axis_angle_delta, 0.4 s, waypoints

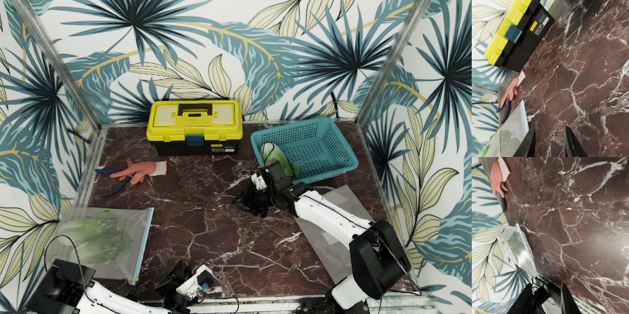R 292 -19 147, 14 73 -66, -31 -60 -73, 28. L 106 136 146, 91 -11 -40, -38 -60 -70, 27. Camera -97 2 996, 56 -2 -83, -3 -100 1

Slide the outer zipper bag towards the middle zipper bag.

right position: -4.2 -17.0 -0.3; rotation: -0.32 -0.14 -0.94 22.8; gripper: 2.9
left rotation: 0.19 -0.92 -0.34 0.1; gripper: 2.8
